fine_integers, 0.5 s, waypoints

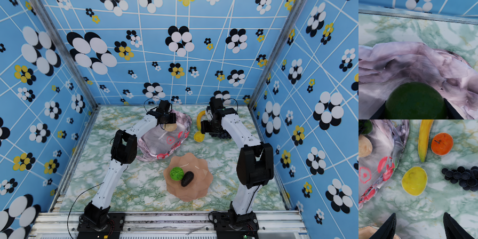R 414 -208 144, 33 17 -93, 11 -98 -14, 63. L 589 7 36, 57 -29 -77, -13 -96 26, 65. Camera -116 -48 888, 64 0 -77, 0 -100 0
41416,-20815,14382,-29378,-1324,-5093,6296,58911,672,3631,27048,-612,8809,6550

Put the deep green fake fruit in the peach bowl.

38164,-19745,14166,-30169,-3734,-4487,6366,57459,1472,9668,27099,-619,8808,2380
